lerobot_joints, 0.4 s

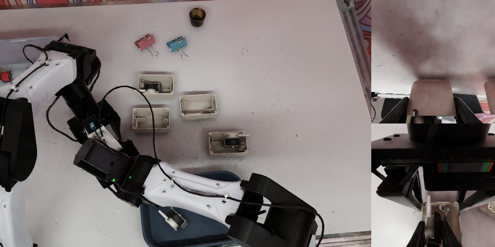R joints 66 120 83 -18 17 24, 263 145 61, 51 37 -78, 58 -81 0, 21. L joints -13 128 94 -82 26 -43, 298 158 38, -47 -34 -81, 59 -81 0, 56. Camera 10 -15 878, 38 -2 -93, 1 -100 2
{"right_j1.pos": 65.6, "right_j2.pos": 119.8, "right_j3.pos": 83.2, "right_j4.pos": -18.4, "right_j5.pos": 17.4, "right_j6.pos": 24.0, "right_grip.pos": 22, "left_j1.pos": -13.2, "left_j2.pos": 127.9, "left_j3.pos": 94.4, "left_j4.pos": -82.1, "left_j5.pos": 25.8, "left_j6.pos": -42.9, "left_grip.pos": 60}

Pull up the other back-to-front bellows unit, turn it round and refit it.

{"right_j1.pos": 65.6, "right_j2.pos": 120.1, "right_j3.pos": 83.0, "right_j4.pos": -18.1, "right_j5.pos": 17.3, "right_j6.pos": 24.0, "right_grip.pos": 12, "left_j1.pos": -13.2, "left_j2.pos": 127.9, "left_j3.pos": 94.4, "left_j4.pos": -82.1, "left_j5.pos": 25.8, "left_j6.pos": -42.9, "left_grip.pos": 52}
